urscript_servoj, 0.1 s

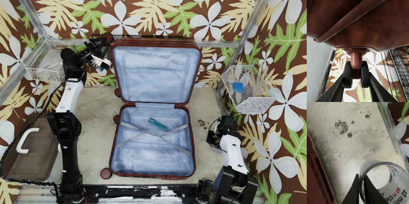R joints -22 72 46 -43 -1 -1, 258 -396 90, 34 -11 -93, -33 -94 -1, 9. L joints 1 134 139 30 52 86, 592 177 482, 52 -79 32, 52 0 -85, 46. Camera -110 -55 899, 62 0 -79, 0 -100 1
servoj([-0.3797, 1.2507, 0.8102, -0.7447, -0.0201, -0.0239]) # right
rq_move(230) # right
servoj([0.0088, 2.3392, 2.4254, 0.5322, 0.9097, 1.5047]) # left
rq_move(125) # left

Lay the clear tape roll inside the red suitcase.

servoj([-0.2387, 1.1340, 0.9942, -1.0864, 0.0530, 0.1241]) # right
rq_move(250) # right
rq_move(147) # left
